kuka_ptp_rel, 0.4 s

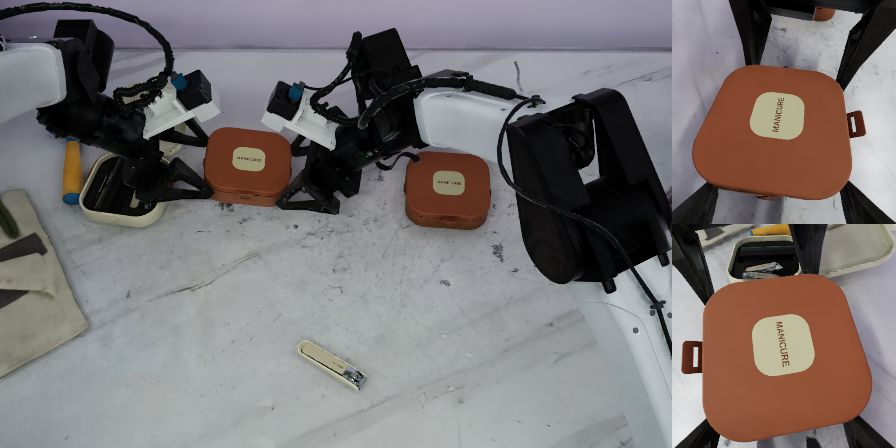R joints 28 142 111 -25 -41 -42, 462 64 41, 6 78 -63, 99 -12 -5, 85. L joints -1 130 97 -48 46 74, 460 177 63, 11 -72 -68, -98 -17 2, 85. Camera -119 -3 724, 59 1 -80, 1 -100 -1

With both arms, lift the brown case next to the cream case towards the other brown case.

R: PTP_REL {A1 -2.56, A2 -4.83, A3 -4.27, A4 -3.27, A5 -2.25, A6 -3.45}
R: GRIP(84.0)
L: PTP_REL {A1 -3.53, A2 -1.03, A3 0.28, A4 4.32, A5 1.00, A6 -4.25}
L: GRIP(83.5)
